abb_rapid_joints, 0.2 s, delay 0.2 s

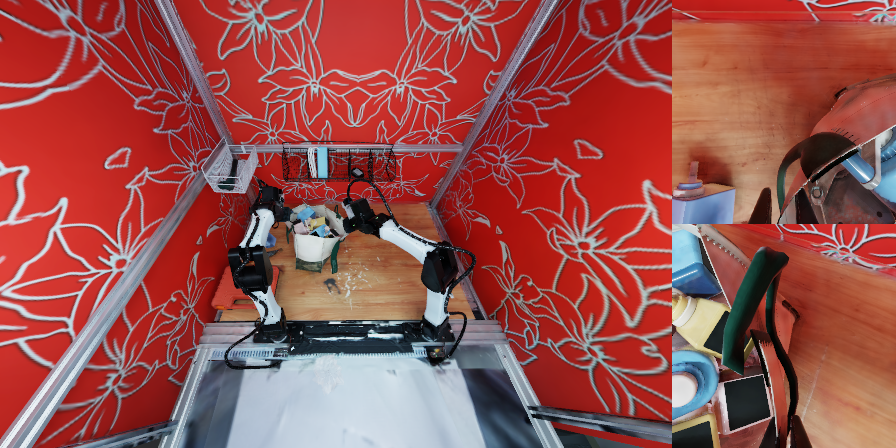R joints 38 112 97 -29 1 10, 432 27 188, 59 43 -68, 50 -86 -11, 5. L joints 6 104 93 -43 4 4, 478 332 187, 60 -1 -80, 0 -100 2, 14. Camera -149 80 879, 64 -1 -77, -1 -100 1
T_ROB_R: MoveAbsJ [37.7,112.0,97.1,-28.7,1.4,9.6], vmax, fine, tool0;
T_ROB_R: g_MoveTo 5.2;
T_ROB_L: MoveAbsJ [6.1,103.6,93.2,-42.6,3.8,4.2], vmax, fine, tool0;
T_ROB_L: g_MoveTo 13.6;

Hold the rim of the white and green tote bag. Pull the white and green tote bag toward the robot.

T_ROB_R: MoveAbsJ [36.9,91.6,75.3,-30.0,2.1,8.5], vmax, fine, tool0;
T_ROB_R: g_MoveTo 0.0;
T_ROB_L: MoveAbsJ [-4.3,90.9,81.3,-43.6,0.4,-3.8], vmax, fine, tool0;
T_ROB_L: g_MoveTo 0.0;
